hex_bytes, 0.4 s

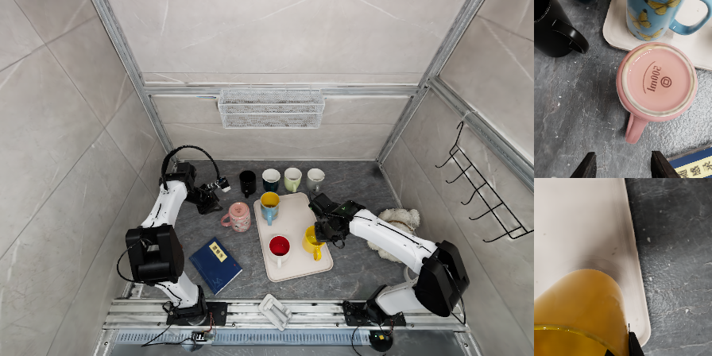R 224 777 356, 2 98 21, 100 -3 0, 7. L -195 733 470, 48 85 23, 44 -1 -90, 42. Camera 891, 0 77 64, 100 0 0

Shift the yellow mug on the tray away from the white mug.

800800800800800800FFF67F7AD7E87258399858B6
